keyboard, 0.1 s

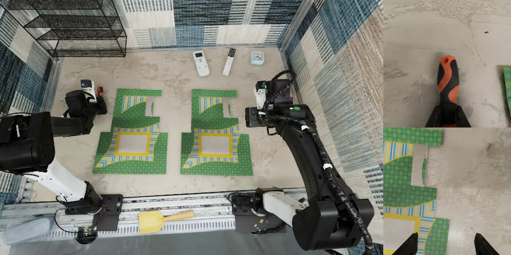R 239 665 309, -2 91 41, 100 -1 8, 62. L -407 787 449, -6 61 79, 100 0 7, 17. Camera 807, 1 93 37, 100 -1 0

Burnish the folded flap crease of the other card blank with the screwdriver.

L> a1 f1 x17
